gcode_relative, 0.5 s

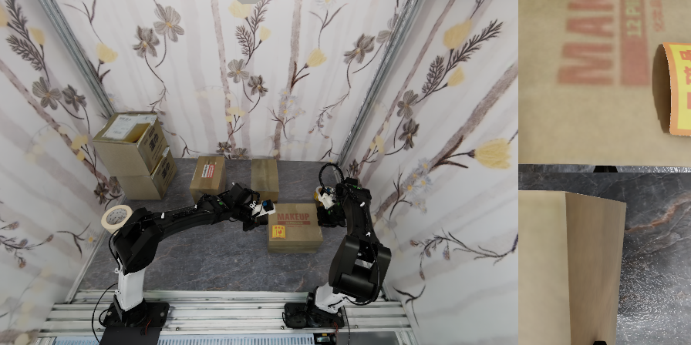R 287 -351 138, 14 26 -95, 5 -97 -26, 0. L 294 -135 126, 2 -77 -64, -100 -3 1, 0. Camera -111 -86 883, 67 -2 -75, 0 -100 3

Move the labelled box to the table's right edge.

T1 G91 G1 X0.2 Y-56.8 Z-1.5 A-0.1 B0.5 C-0.6 S0.0
T2 G91 G1 X-4.9 Y-52.6 Z-7.4 A-0.2 B1.5 C-0.3 S0.0
